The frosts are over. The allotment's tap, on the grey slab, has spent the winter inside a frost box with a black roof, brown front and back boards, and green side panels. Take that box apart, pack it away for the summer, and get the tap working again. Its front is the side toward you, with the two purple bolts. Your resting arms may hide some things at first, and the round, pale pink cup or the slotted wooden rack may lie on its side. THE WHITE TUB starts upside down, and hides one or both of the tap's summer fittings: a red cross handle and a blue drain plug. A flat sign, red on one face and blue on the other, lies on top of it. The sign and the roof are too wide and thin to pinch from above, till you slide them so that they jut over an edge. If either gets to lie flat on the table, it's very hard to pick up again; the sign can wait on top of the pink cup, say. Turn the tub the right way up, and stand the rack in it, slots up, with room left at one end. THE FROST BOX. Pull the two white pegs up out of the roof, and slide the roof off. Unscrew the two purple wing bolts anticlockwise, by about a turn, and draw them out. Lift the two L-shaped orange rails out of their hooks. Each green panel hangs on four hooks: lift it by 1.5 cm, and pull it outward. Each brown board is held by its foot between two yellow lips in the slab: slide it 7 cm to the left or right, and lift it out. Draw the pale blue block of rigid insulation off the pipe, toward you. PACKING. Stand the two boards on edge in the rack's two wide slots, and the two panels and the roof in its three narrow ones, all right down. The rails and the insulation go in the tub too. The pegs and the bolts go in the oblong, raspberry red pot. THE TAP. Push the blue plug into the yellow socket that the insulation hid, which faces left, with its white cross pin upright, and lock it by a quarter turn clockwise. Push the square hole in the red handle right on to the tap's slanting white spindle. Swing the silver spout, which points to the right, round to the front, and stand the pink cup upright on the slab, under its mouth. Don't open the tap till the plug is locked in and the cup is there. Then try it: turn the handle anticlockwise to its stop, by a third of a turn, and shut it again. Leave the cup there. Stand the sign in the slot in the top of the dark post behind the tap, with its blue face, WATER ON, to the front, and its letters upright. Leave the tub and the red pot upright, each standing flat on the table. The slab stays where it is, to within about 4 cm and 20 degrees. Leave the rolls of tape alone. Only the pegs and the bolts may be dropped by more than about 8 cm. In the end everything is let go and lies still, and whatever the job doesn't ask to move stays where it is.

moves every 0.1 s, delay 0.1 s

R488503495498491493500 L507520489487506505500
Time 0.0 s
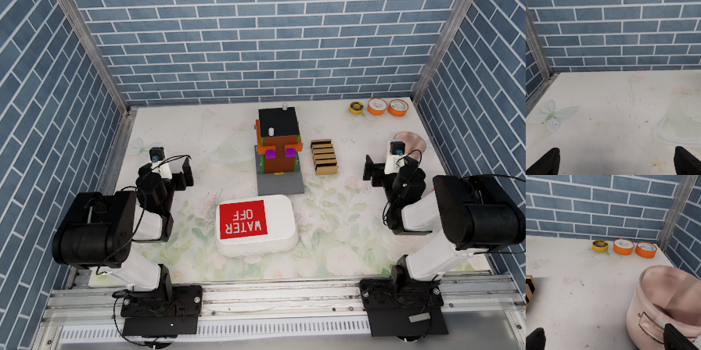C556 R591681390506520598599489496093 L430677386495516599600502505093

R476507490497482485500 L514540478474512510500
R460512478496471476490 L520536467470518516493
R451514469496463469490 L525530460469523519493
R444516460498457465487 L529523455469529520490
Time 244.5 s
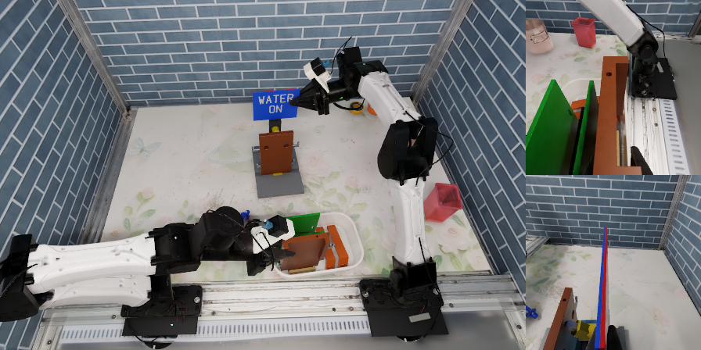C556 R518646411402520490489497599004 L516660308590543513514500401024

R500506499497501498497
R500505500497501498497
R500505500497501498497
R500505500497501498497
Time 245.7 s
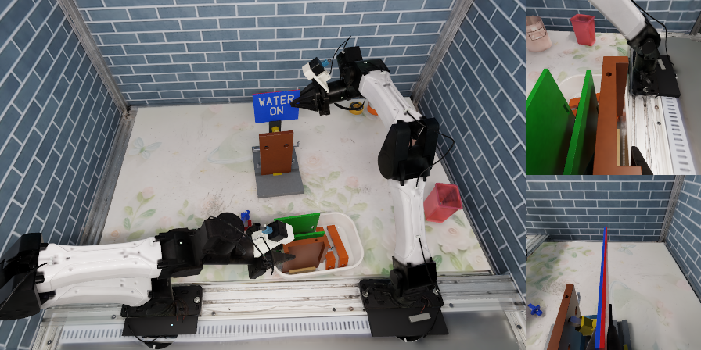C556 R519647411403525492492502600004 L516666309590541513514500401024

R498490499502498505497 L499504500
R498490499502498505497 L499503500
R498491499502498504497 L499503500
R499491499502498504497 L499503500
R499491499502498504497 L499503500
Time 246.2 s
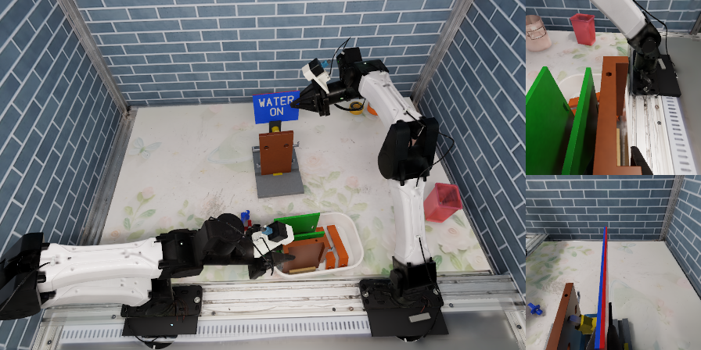C556 R519647411403524492492502600004 L516666309590541513514500401024

R499493499502498504497 L499503499
R499496499501499503497 L499503499
L499503499
R500503503 L499503500
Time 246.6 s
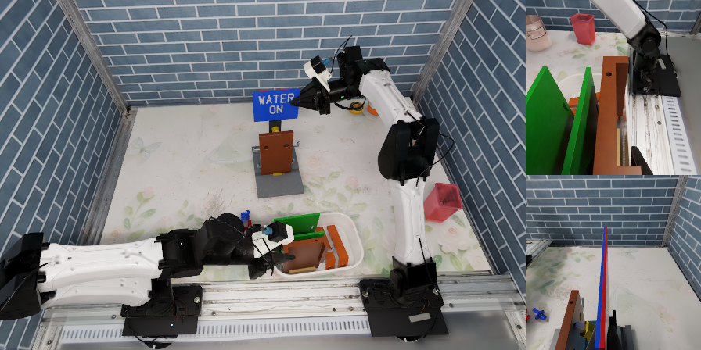C556 R518644410403520490490502599004 L516666309590541513514500401024

R500502502 L499503500
R500502502 L499502500
R500502501 L499502499
L499502499
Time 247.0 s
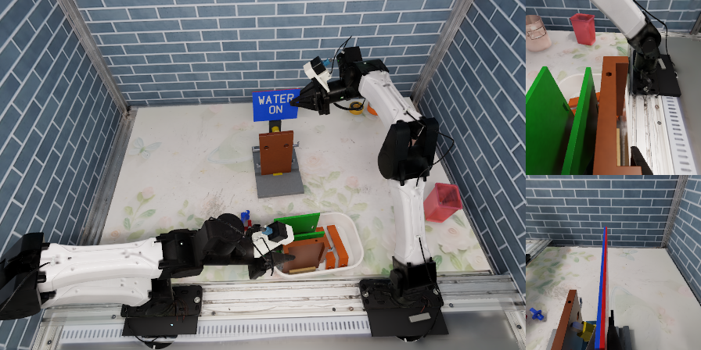C556 R518645410403520490490501599004 L516666309590541513514500401024

L499502500
R501498500 L499502500
R501498499 L499502500
R501498499 L499502499
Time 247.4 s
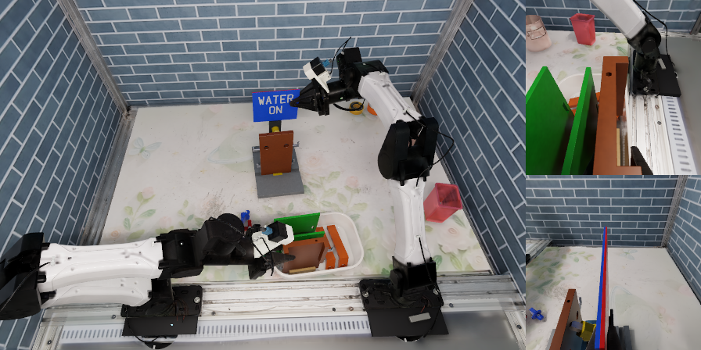C556 R518646411403520490490502599004 L516666309590541513514500401024

R501498500 L499502500
R501498499 L499502500
R501498499 L499502500
R501498499 L499502499
R501498499 L499502499
R501498499 L499502499
R500497499 L499502500
R500497499 L499502500
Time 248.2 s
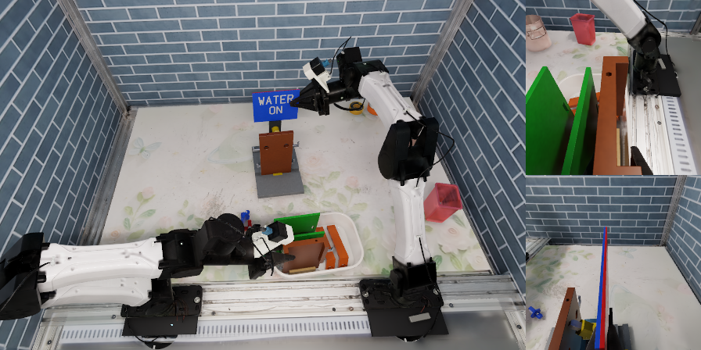C556 R518646411403521491491501600004 L516666309590541513514500401024

R500497499
R500498499 L499502500
R500500500 L499502500
R500502500501499501497 L499502500
R500505500
R500507500
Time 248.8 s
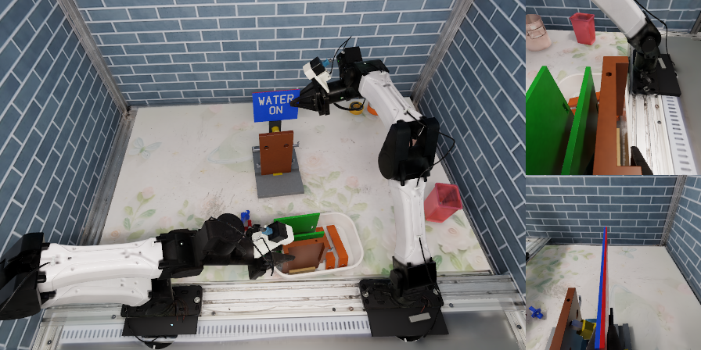C556 R518646410403522491491501600004 L516666309590541513514500401024

R500507500
R500507501
R500507501
R500507501
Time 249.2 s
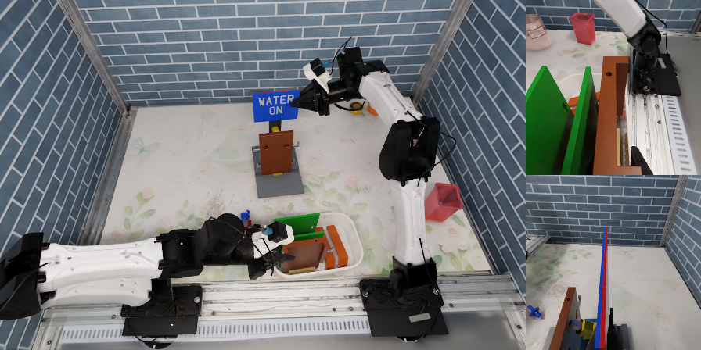C556 R518646410403521491490499600004 L516666308590541513514500401024

R500507501
R500507501
R500507501
R500506501
R500505501
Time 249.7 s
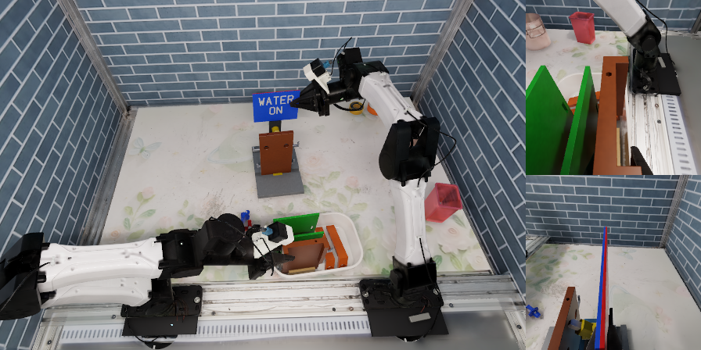C556 R518646410403521490490498599004 L516666308590542513514500401024

R500505501
R500505501
R500505501
R500505501
R500505501
R499504501
R500504501
R500504501
R500504501
R500504501
R500504501
R500504501
R500504501
R499503501
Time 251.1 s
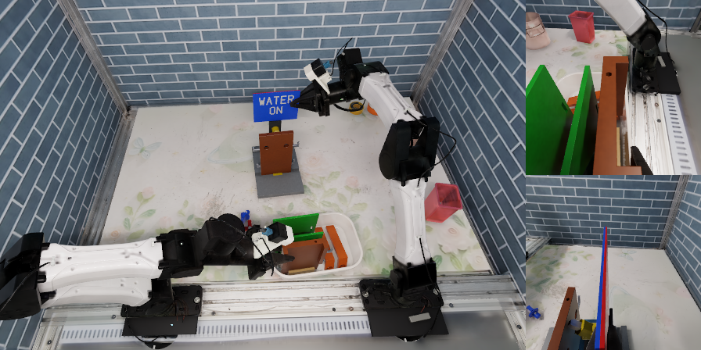C556 R518646410402520490490498599004 L516667308590542513514500401024

R499503501
R499503501
R499503500
hold
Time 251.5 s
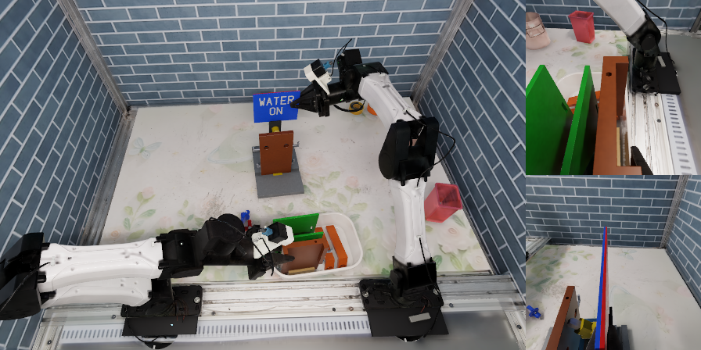C556 R518648411403520490490500599004 L516667308590542513514500401024

R499493498
R499489498503500501497
R499489498503500502497
R499493498503500502497
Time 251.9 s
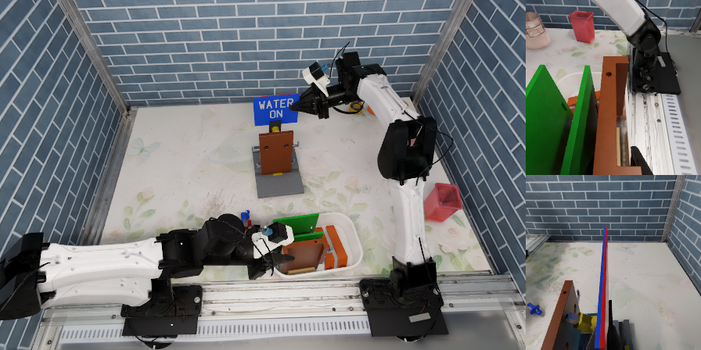C556 R518650411403522490491503600004 L516667308590542513514500401024

R499495498504499502497
R500499498504500501497
R500503498502499500497
R500503498
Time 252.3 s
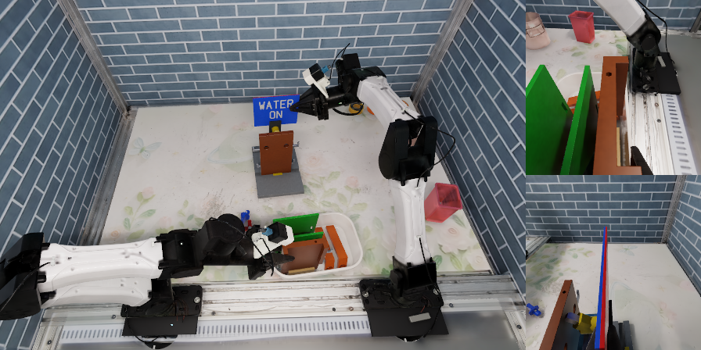C556 R518651411403520490490501600004 L516667308590542513514500401024

R500502499
hold
hold
hold
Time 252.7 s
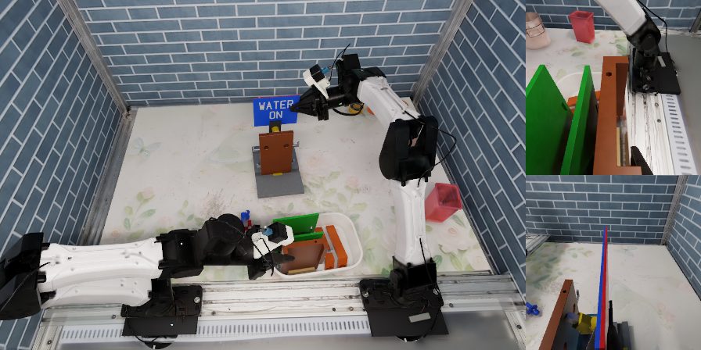C556 R518651411403520490490500599004 L516667308590542513514500401024

hold
hold
hold
R500502500
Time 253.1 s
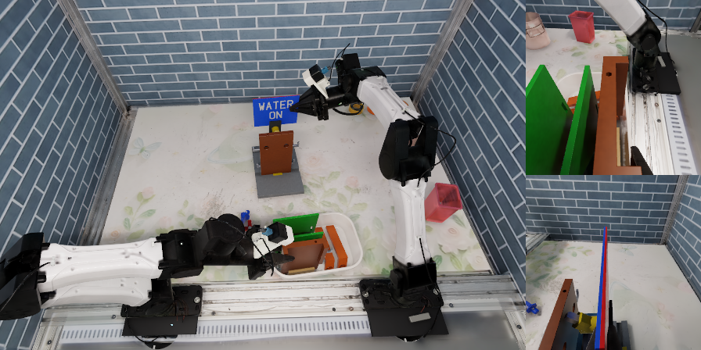C556 R518651411403522490490499599004 L516667308590542513514500401024

R500502500
hold
R500502500
hold
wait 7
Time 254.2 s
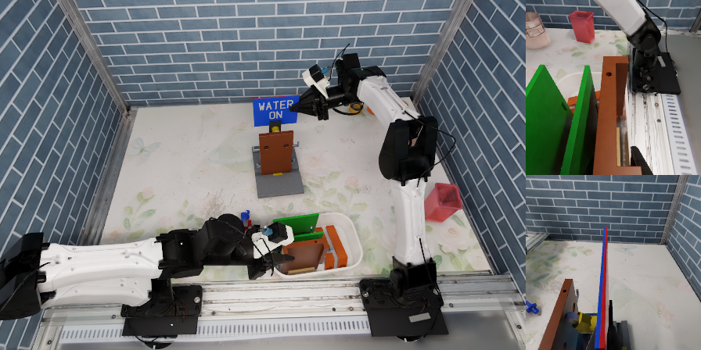C556 R518651411403521490490499599004 L516667308590542513514500401024

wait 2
R500501500499501500514 L500499500500500500514
R500502500499501500513 L500499500500500500511
R500501500501500500510 L500499500500500500509
R500492502506500501500 L500499500
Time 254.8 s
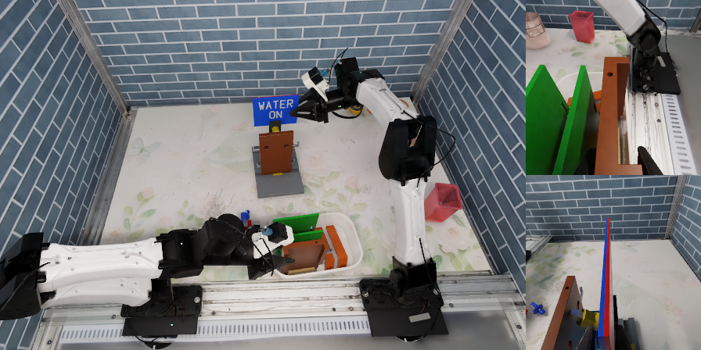C556 R518654410403521489490507599015 L516667308590542513514500401035

R500489503507500501500
R500490503507500501500
R500490503507500501500 L489501496499501505500
R501491502506500501500 L478502493497502509500
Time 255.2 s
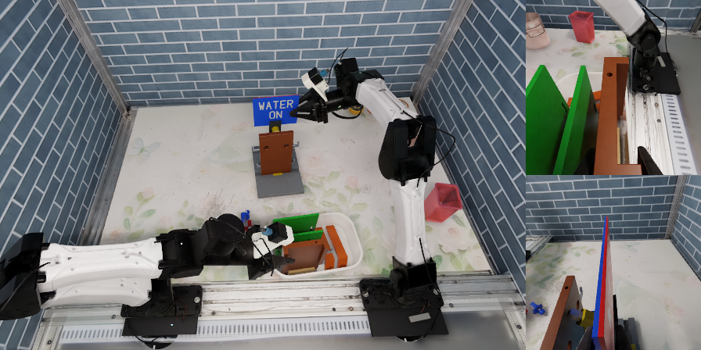C556 R518653410403521489490505599015 L515667308590543513514500401035

R511492496504499500500 L471483489499506505500
R521494489503498499500 L471464487501509500500
R533497496508499497500 L475468501503511498500
R541508505510501495500 L479482513505512499500
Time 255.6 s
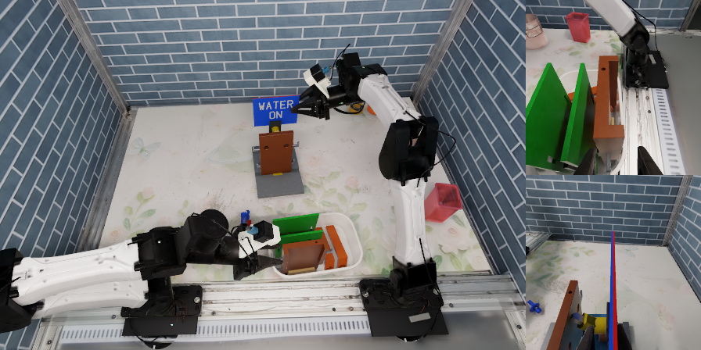C556 R520646409403522490488492599015 L507656306592539508509501400035

R534529500504503491512 L479508541506507501493
R521544489498503486512 L479523558506505501493
R504550469492502483517 L481531569505503499491
R491538458494501483511 L485536568504505496494
